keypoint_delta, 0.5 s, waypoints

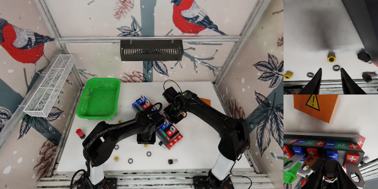R 163 744 425, -12 98 12, 59 17 -79, 26. L 23 831 321, -1 100 0, 100 1 -3, 42. Camera 887, 0 77 64, 100 0 0

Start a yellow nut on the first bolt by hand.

R499501501513505476482496517 L502529505502499500502500500
